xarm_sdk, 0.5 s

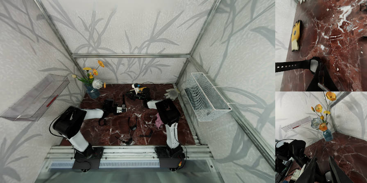R 429 36 193, 25 97 1, 88 -22 -41, 31. L 360 93 39, 45 -62 -64, -82 0 -57, 4. Camera -53 -58 800, 64 0 -77, 0 -100 0
right.set_servo_cartesian([428.5, 35.9, 193.5, -88.2, -65.7, -16.1])
right.set_gripper_position(288)
left.set_servo_cartesian([359.9, 92.6, 39.3, -138.4, -30.6, -114.3])
left.set_gripper_position(38)

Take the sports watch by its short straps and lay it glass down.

right.set_servo_cartesian([402.3, 14.4, 182.5, -106.4, -62.8, -3.2])
right.set_gripper_position(291)
left.set_servo_cartesian([359.0, 95.1, 41.4, -138.8, -30.8, -114.1])
left.set_gripper_position(440)
